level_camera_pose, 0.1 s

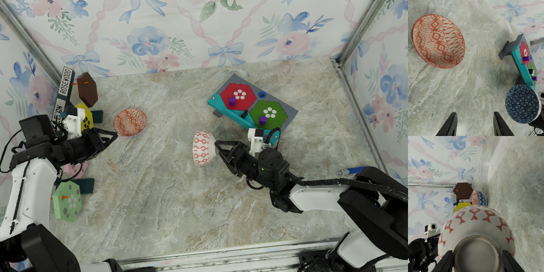R 33 720 336, -75 22 62, 22 97 -8, 49. L -287 672 349, 52 60 60, 71 -70 8, 38. Camera 853, -2 88 47, 100 2 0
R508680334425522562522597492049 L428668337552560560571430508038

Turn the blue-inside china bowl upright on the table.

R508680334425522562522597492007 L438667334563550559557418507038
